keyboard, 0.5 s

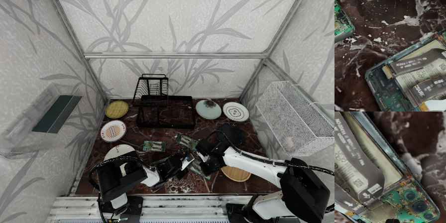R 223 763 209, 1 100 -1, 91 -1 41, 0. L 114 774 243, 70 58 42, 51 1 -86, 0. Camera 795, 0 77 64, 100 0 0

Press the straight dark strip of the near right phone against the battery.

L> a47 r45 s27 k1 j2 z57
